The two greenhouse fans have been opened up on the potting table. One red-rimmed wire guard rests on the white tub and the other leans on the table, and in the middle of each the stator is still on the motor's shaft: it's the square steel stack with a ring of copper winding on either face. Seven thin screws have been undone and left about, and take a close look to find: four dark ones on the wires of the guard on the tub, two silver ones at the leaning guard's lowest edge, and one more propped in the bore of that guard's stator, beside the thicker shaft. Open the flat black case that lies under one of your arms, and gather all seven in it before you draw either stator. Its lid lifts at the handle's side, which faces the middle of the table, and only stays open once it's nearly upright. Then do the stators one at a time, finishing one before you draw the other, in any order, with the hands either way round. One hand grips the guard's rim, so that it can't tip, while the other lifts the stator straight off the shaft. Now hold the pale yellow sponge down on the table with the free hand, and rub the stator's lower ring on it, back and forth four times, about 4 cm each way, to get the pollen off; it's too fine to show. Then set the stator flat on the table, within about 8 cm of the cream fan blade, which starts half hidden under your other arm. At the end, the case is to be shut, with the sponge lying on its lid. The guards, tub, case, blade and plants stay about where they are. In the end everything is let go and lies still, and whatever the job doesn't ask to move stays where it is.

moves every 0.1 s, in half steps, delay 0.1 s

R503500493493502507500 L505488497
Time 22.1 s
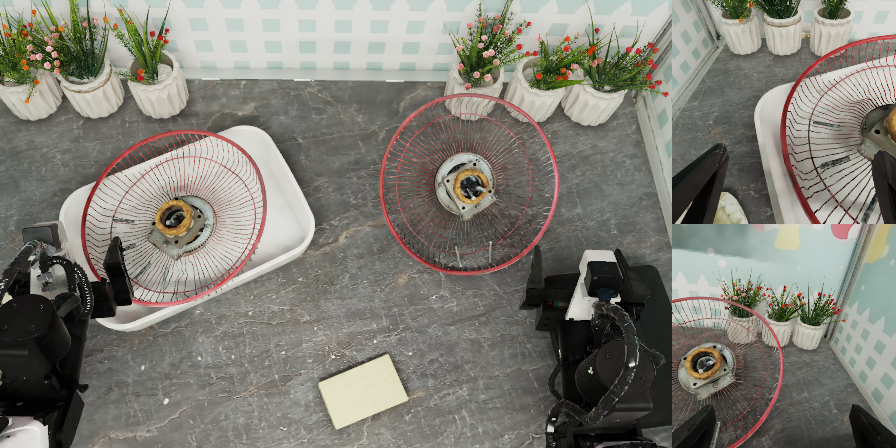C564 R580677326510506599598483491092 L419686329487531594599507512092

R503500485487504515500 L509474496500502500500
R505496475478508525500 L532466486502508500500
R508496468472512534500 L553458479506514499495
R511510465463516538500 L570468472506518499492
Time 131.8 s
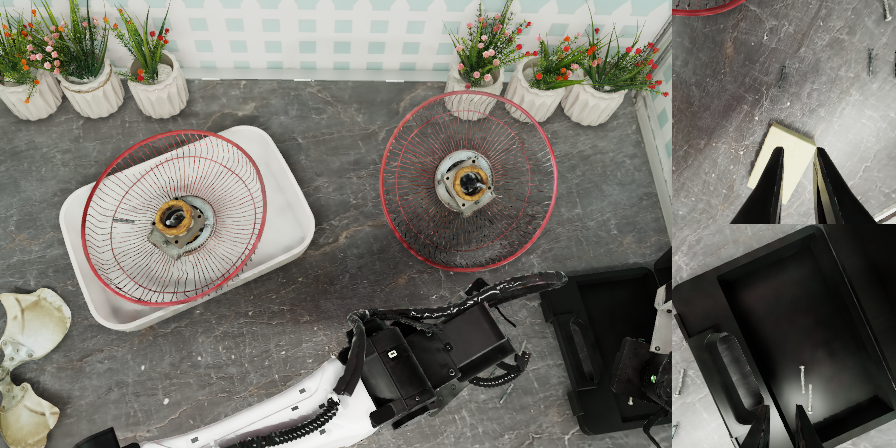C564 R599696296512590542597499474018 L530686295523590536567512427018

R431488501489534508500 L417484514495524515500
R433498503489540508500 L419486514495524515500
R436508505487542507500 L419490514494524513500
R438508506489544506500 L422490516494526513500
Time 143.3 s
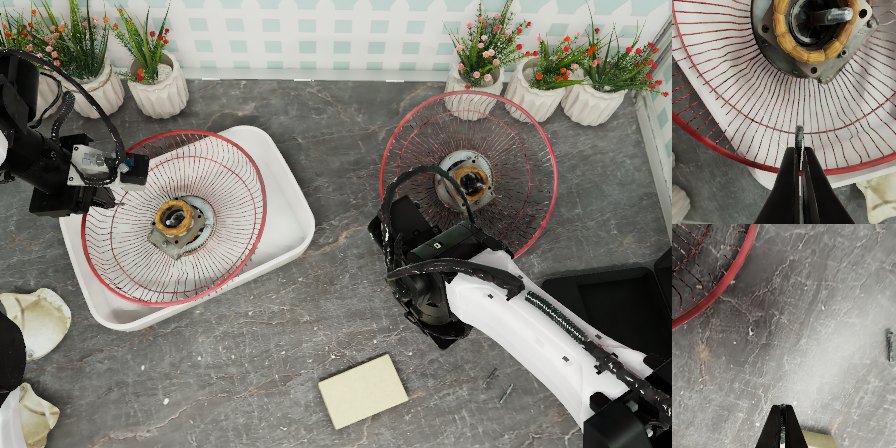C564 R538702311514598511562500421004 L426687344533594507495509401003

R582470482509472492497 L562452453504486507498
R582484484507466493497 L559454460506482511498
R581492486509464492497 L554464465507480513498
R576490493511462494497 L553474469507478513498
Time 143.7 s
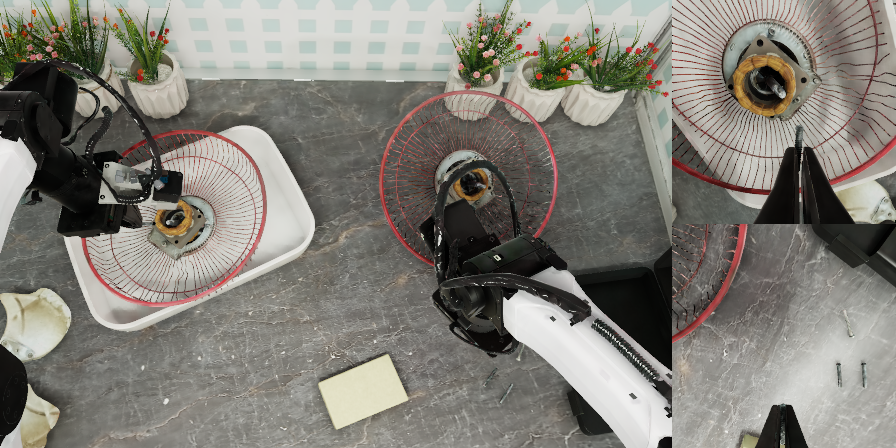C564 R552697308516598515569500428004 L438683335532595505497506400003

R575488495513460493497 L551478470506476511498
R571486500513460493497 L551476471508476511498
R571490500513460493497 L552474473510474510498
R571490500513460493497 L556474473510474510498
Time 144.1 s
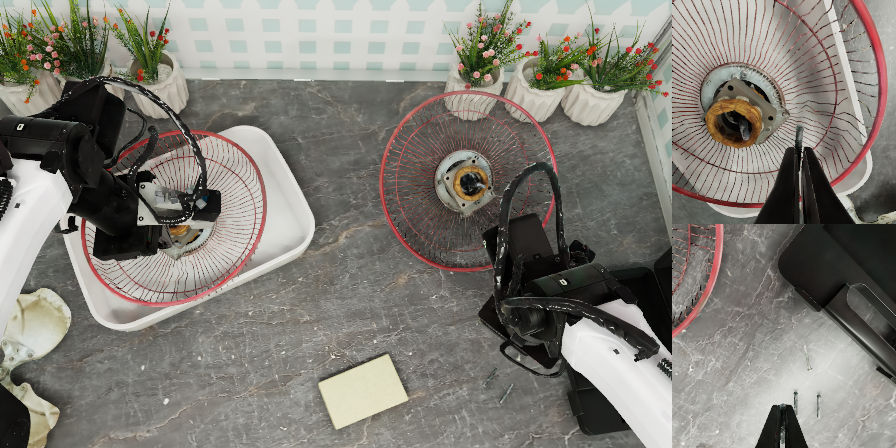C564 R565696305516596521579500438004 L449682328527596505504505400003

R569492499513458495497 L556474475510474510498
R565490499513456495497 L557478477510472508498
R562490502514456497497 L557480479512472508498
R560490502514454497497 L557482479511472506498
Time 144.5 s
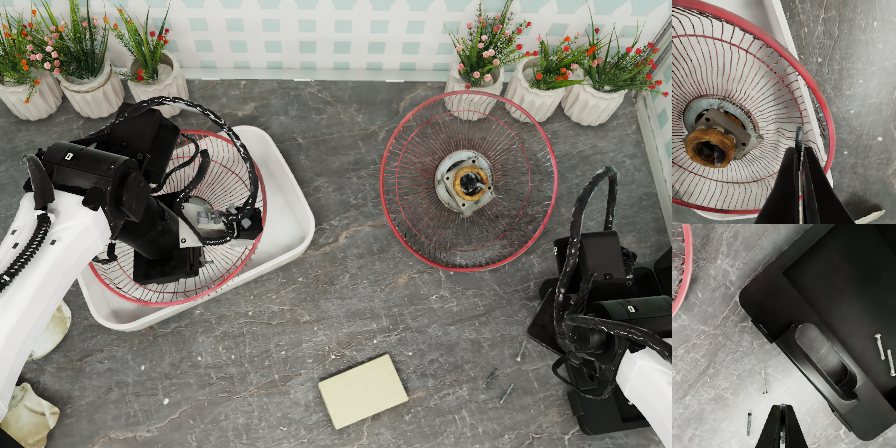C564 R580695303517595527586499450004 L460681321523597507510505401003

R560492502514454497497 L557480481513470506498
R558498503514454497497 L560480484513470504498
R554504506516454497497 L560482484515470503498
R546518507514458499497 L561484488515470501498
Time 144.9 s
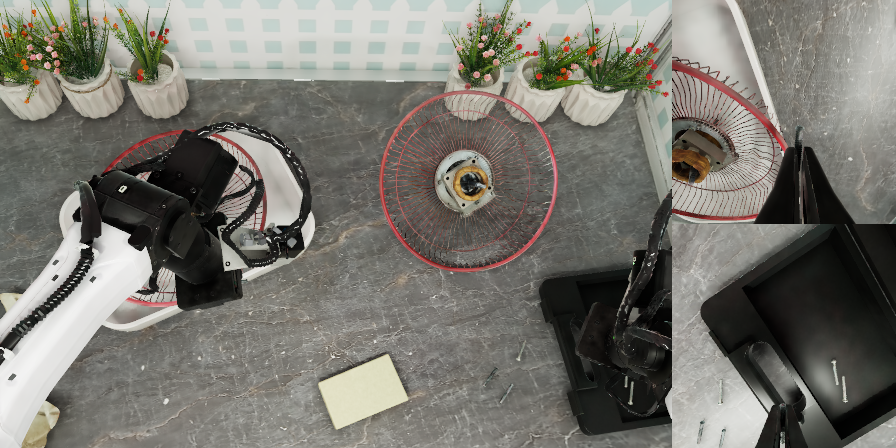C564 R593695301515594532592498462004 L472681314520598510518506402003

R540526508516460499497 L561484488516468501498
R529538511516466499497 L564482492518468498498
R523546514514470499497 L566482491518468497498
R514554518515476501497 L566482493517468495498
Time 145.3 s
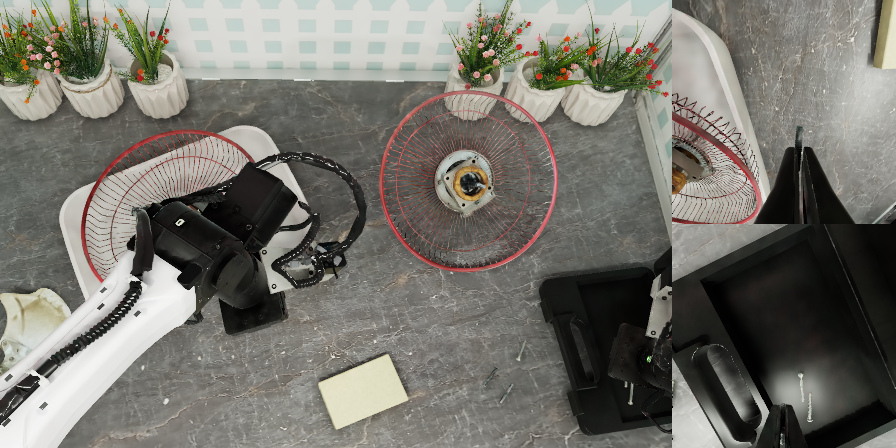C564 R602701298513593535596497473004 L483683309518598513526508404003

R512558518513482502497 L566484495517468495498
R508552519515486501497 L569488497517468495498
R508544521515488501497 L571492498517468493498
R505522524516490501497 L574496502517468493498
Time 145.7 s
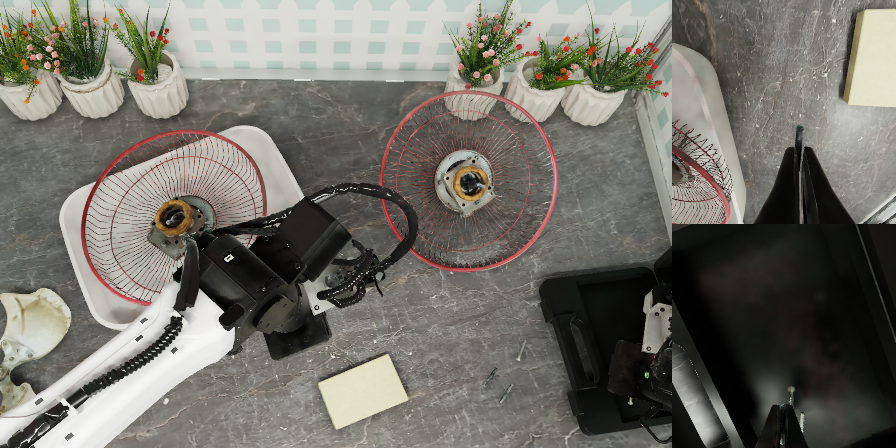C564 R605711297511593534597497477004 L495682303518597518535511407003

R499508525515492501497 L576500505516466491498
R492498524515492501515 L579500509516466489498
R492498520511492504515 L582496510518466486498
R489500514509494504512 L584492514519468484498
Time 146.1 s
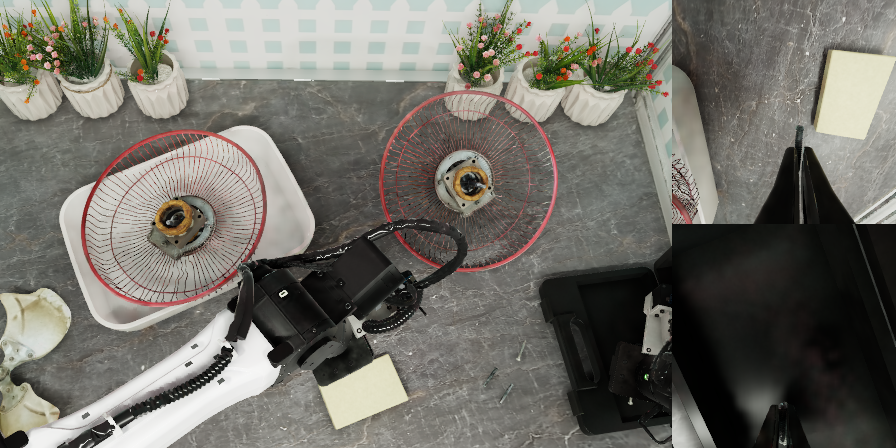C564 R607713298512592537598496478011 L506685299518596522545512411003

R488502513507494505500 L586494514519468482498
R489502508507494505500 L589496517519468482498
R493502505505496503500 L589496517517468480498
R495500503 L590498521516468478498
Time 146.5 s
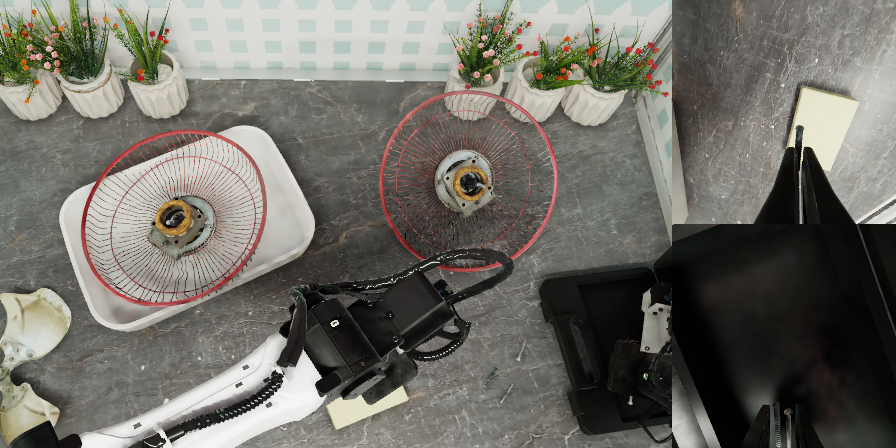C564 R606713299509591540598498480017 L518688296520594527554512417003

L590498521516468478498
L590500521516470477498
L592502523515470475498
L590504523515470475498
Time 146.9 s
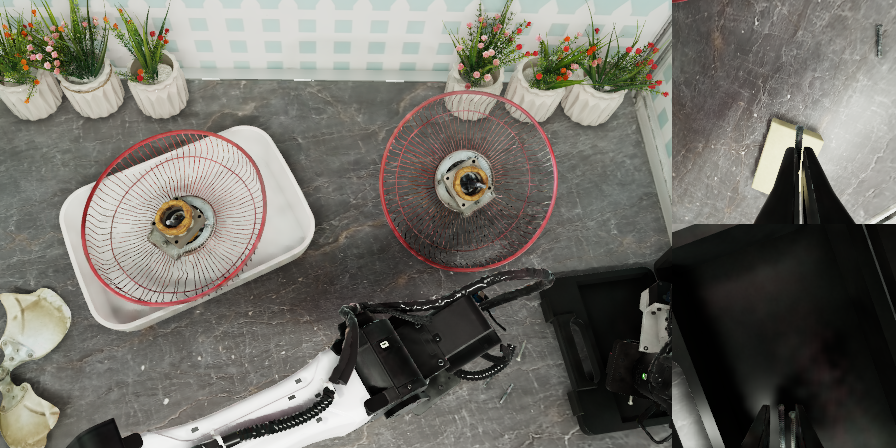C564 R605713300508591541598499481017 L530691294524592531563510423003

L593504525515470473498
L589510525515472473498
L584516524515472475498
L570524525514476477498
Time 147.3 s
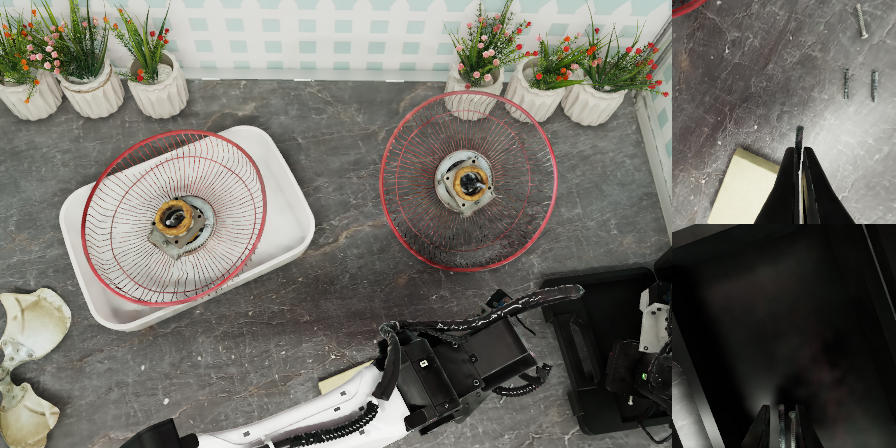C564 R605713300508591541598499481017 L542697294528589535570505429003

L560526525514478479498
L546528526513482483498
L536530526513484485498
L525522524512486489498
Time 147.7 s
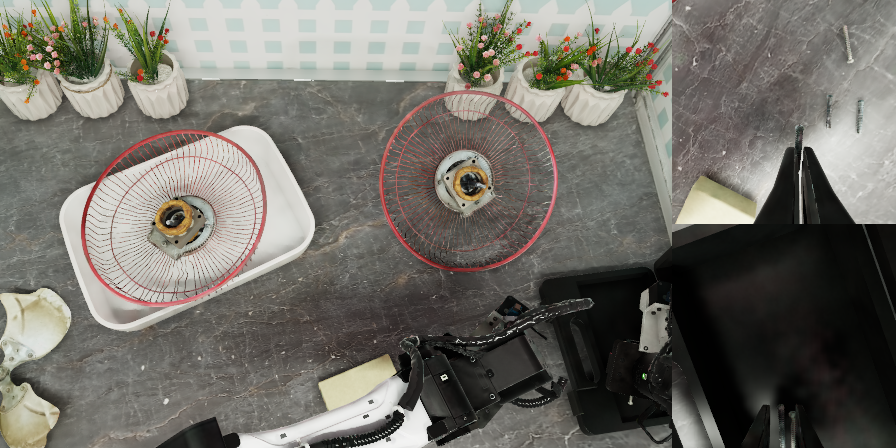C564 R605713300508591541598499481017 L549704294532587537574502433003

L518524521513488491498
L514524520511490494498
L512526518511492494498
L512526518511492496498
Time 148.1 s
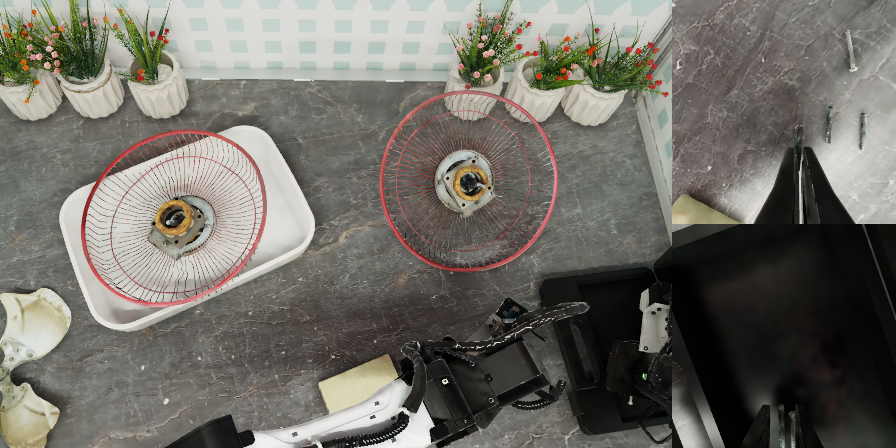C564 R605713300508591541598499481017 L550708295533586539576500435003

L510522518511492496498
L512518518511492496498
L509518516509492496498
L509518516509492496498
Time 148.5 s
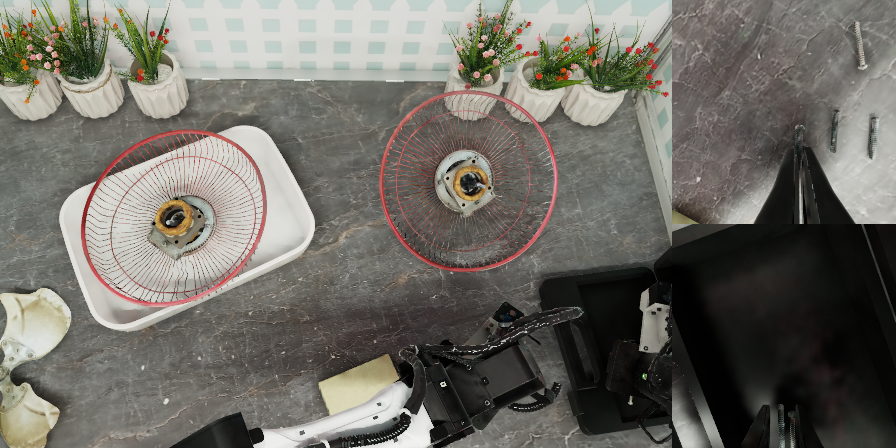C564 R605713300509591541598499481017 L551711295533586539576500435003

L507518517509492496498
L507512515510492498498
L507506517510492498498
L507502517509492496498
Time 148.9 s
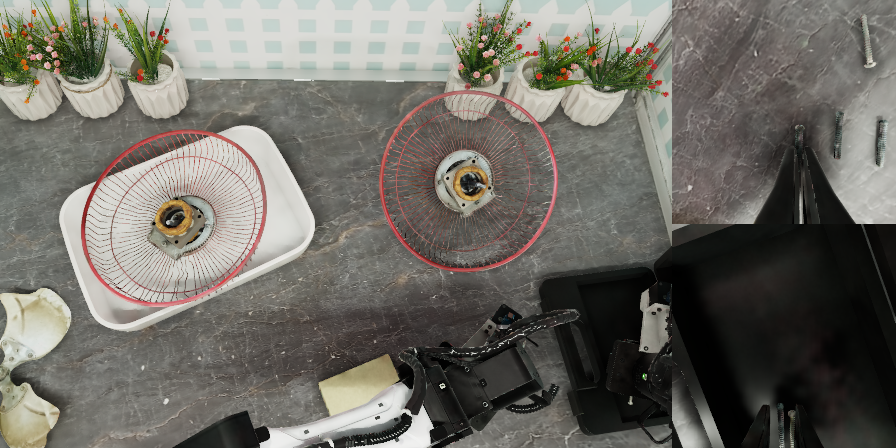C564 R605713300509591541598499481018 L551714295533586539576500435003

L507500517509492496498
L507498517509492496498
L505500513510492498498
L504500509506494499498
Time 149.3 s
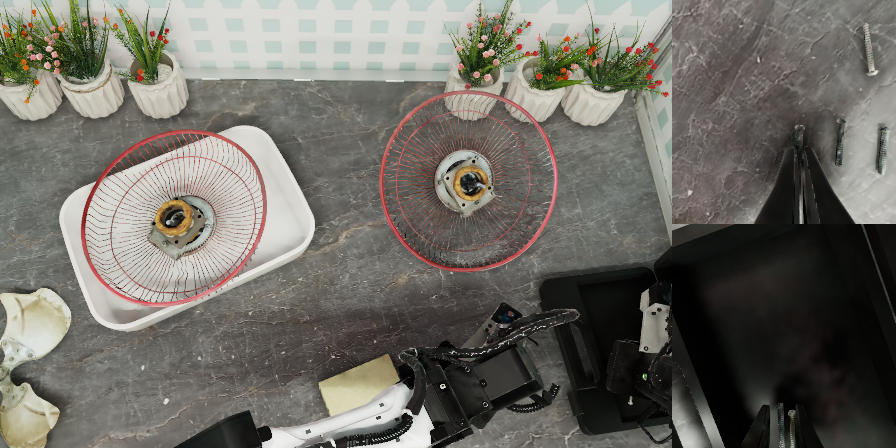C564 R605713299509591541598499481018 L551714296533585541577501436003

L503498505
L503496504
L502496502
L502496502
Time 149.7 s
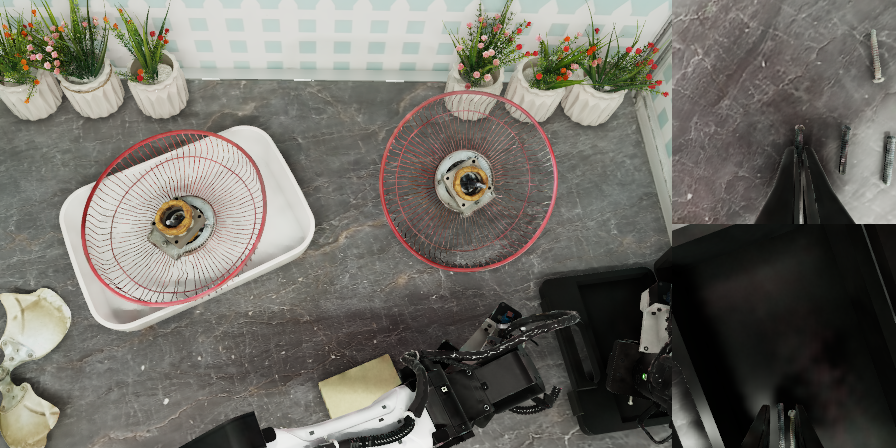C564 R605713300509591541598499481018 L551714297532584544578502438003

L502496500
L502496500
hold
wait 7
L500500500500502500516
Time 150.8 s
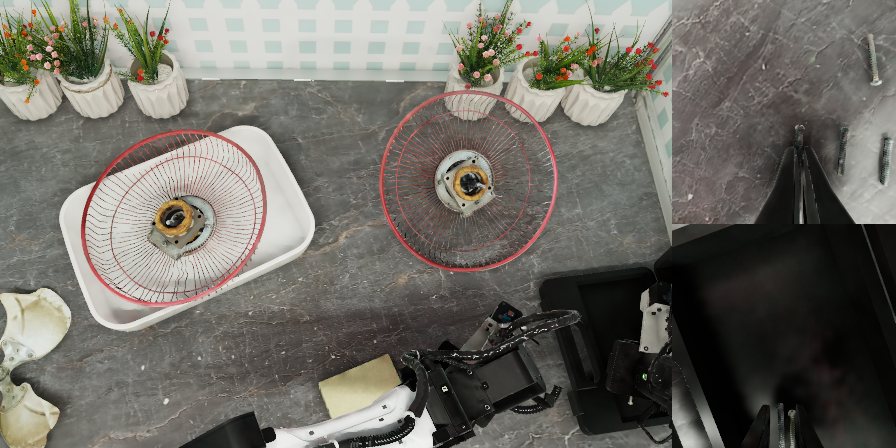C564 R605713299509591541598499481018 L552714297533584544578502438003

L500500500500502500516
L500500500500502500512
hold
hold
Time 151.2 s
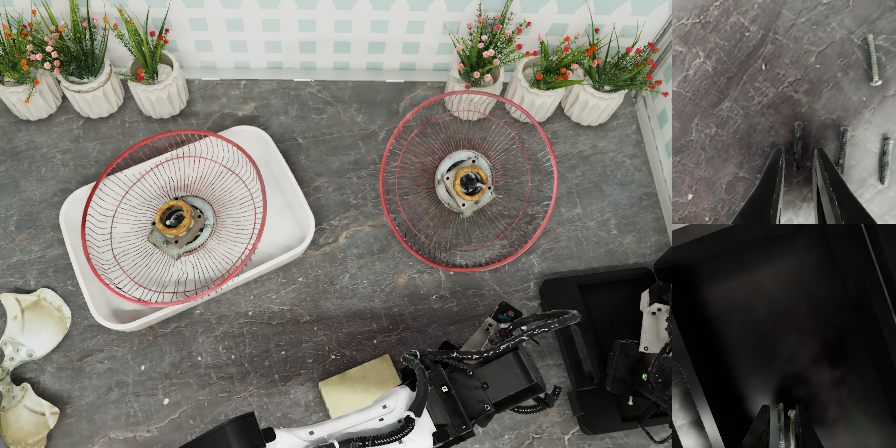C564 R605713299509591541598499481018 L552714297533584544578502438017

hold
L500484500
L498466500
R496484503 L498440500
R491468504 L496414503
R485444509 L492396510502498498500
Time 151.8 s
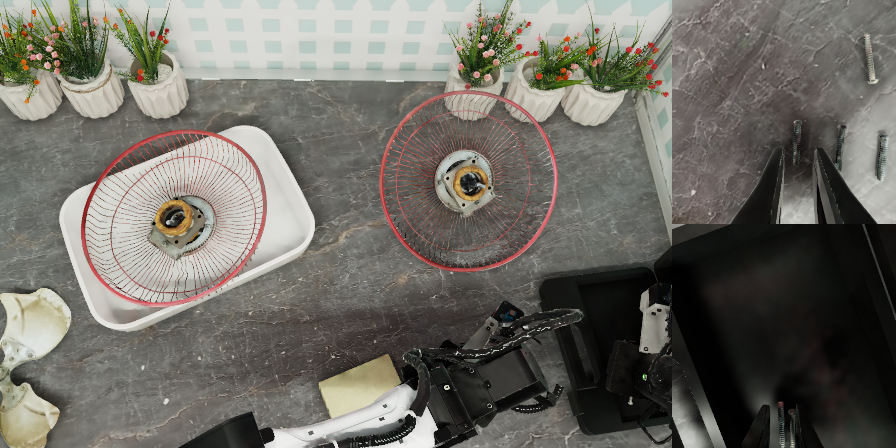C564 R605712299509591541598499481018 L552712297532584543578502438017

R479424516 L485384515503498495500
R469418518498504500500 L471386528504496491500
R458426512493506504500 L459394541504492491500
R444446503485512507500 L448412557506490489500
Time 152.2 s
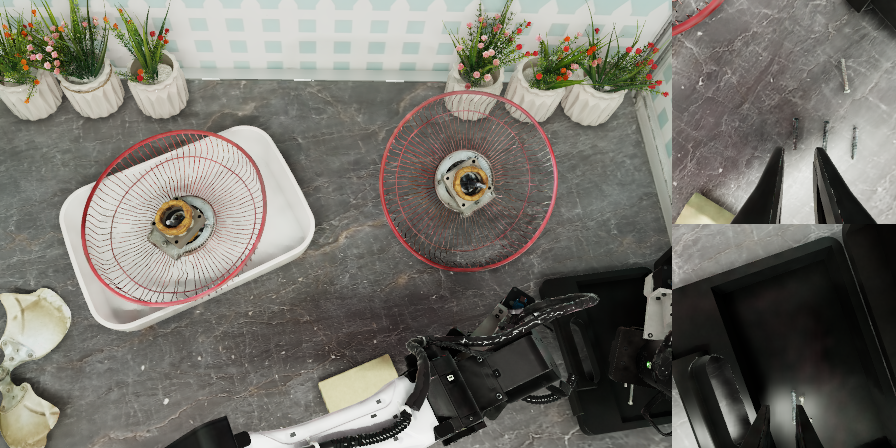C564 R601701302509590543598498482018 L551700298534583544578501438017

R435462499481518508500 L443432562506488489500
R428480496477522509500 L443444560506490489505
R426492496475526507500 L448446559508492488505
R428506496473530507500 L455440560509492486505
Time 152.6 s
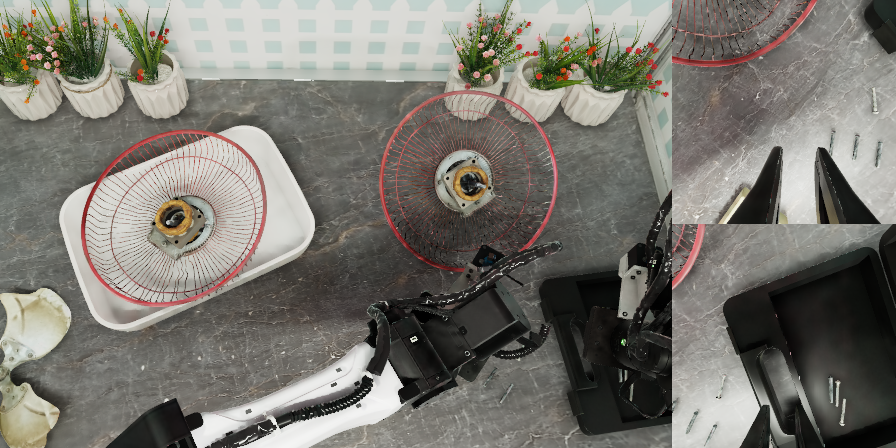C564 R589694304507593536598501480018 L543693309533581548583499444020

R428512496473532507500 L455434562511492484500
R432518495475534507500 L455430562513492481500
R433522499476532505500 L455432562513492481500
R453532501482528503500 L455432562515492483500
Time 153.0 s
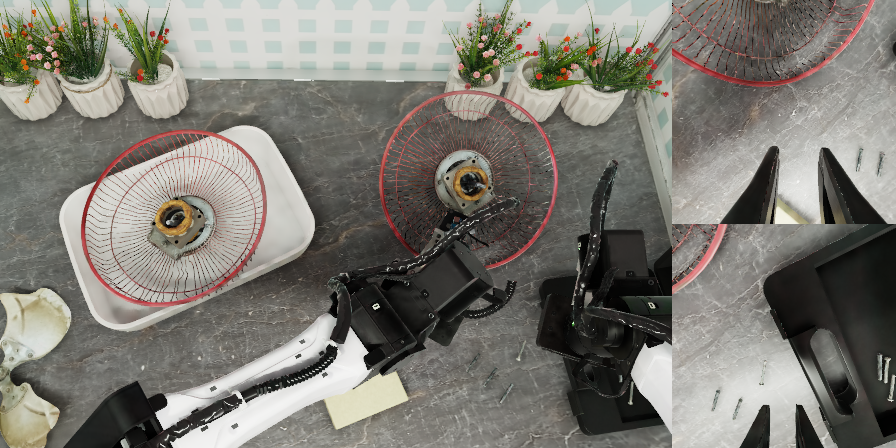C564 R576697304505597523596502471018 L535689319534579552586497449024

R474536501486522501500 L457432561515492483500
R494524501494516499500 L455434562515492485505
R499514504498510498500 L455432562515492485505
R499508504499506496500 L453432562515492485500
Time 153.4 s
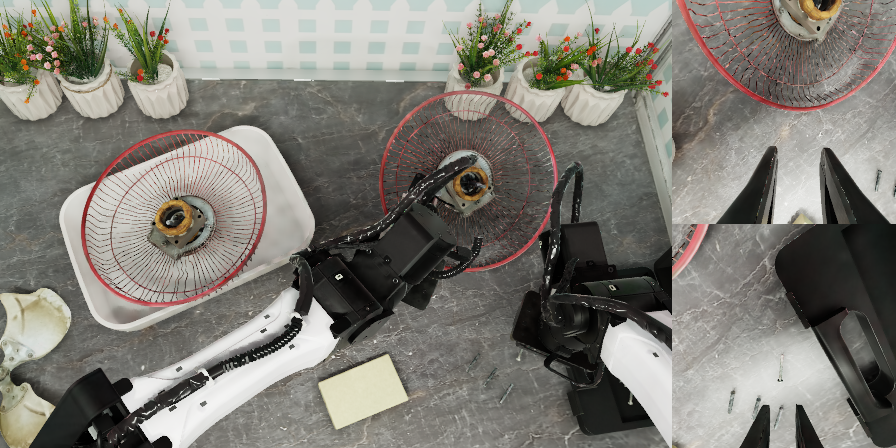C564 R571701303505599516593501463018 L527684329535574557588495454027

R499508504 L453432560515492485500
R500508502 L453432560517492484500
R500508502 L456432556518492486500
R500506502 L469440539514496489500
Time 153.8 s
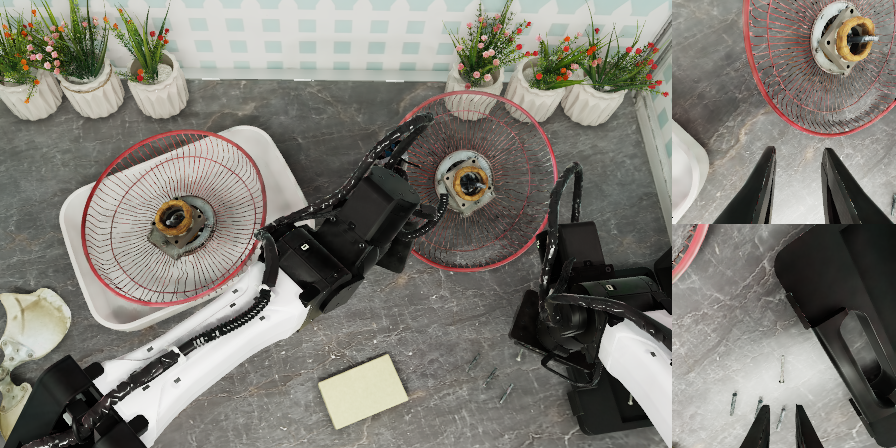C564 R571701303506598516592501461018 L520679339534570563591493459028

R500504502 L474442534514496489505
L479442529514498489505
L480438531514498489500
L480438531514496489500
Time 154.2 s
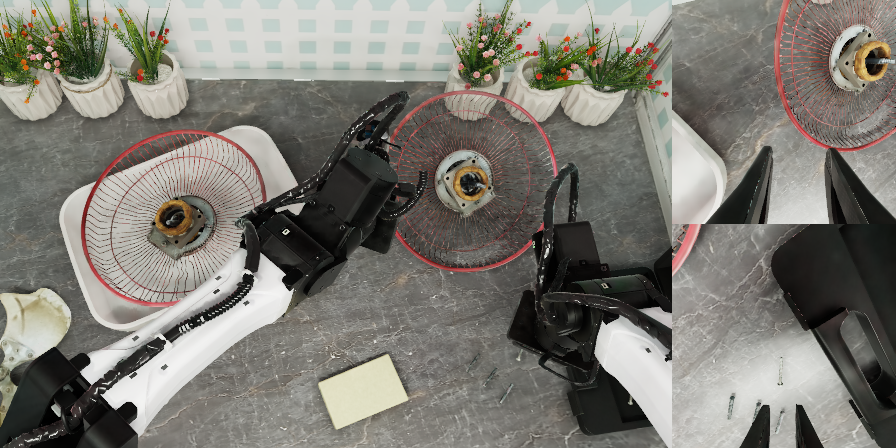C564 R571702303507599515592499461018 L515677345534568565592492461032

L484440523512498489500
L490438520514498489500
L493436518514500489500
L492436520514498489500
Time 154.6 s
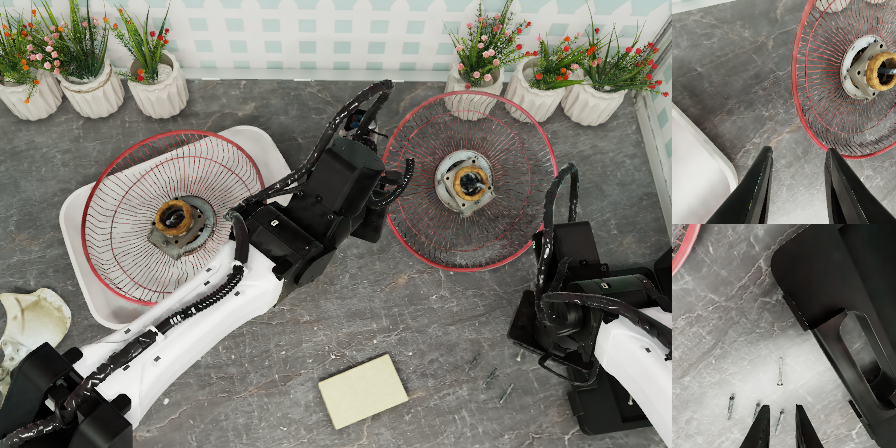C564 R571702303508599515592499461018 L513677348533567567592492463032

L490436520514498489500
L490434522514498489500
L492436520514498489500
L495440515515500491500
